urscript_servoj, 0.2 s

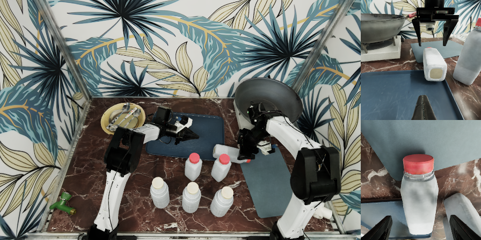R joints 8 106 83 -61 -15 107, 355 -215 91, 4 27 -96, -99 16 1, 77. L joints -21 138 94 1 77 42, 426 -26 83, -18 -97 -15, -98 18 2, 0. Camera -97 51 884, 61 -1 -79, 0 -100 1
servoj([0.1315, 1.8434, 1.4498, -1.0732, -0.2571, 1.8732]) # right
rq_move(39) # right
servoj([-0.3664, 2.4134, 1.6390, 0.0252, 1.3405, 0.7382]) # left
rq_move(255) # left

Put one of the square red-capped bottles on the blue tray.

servoj([0.1325, 1.8511, 1.4479, -1.0684, -0.2554, 1.8727]) # right
rq_move(37) # right
servoj([-0.3662, 2.4084, 1.6368, 0.0340, 1.3366, 0.7350]) # left
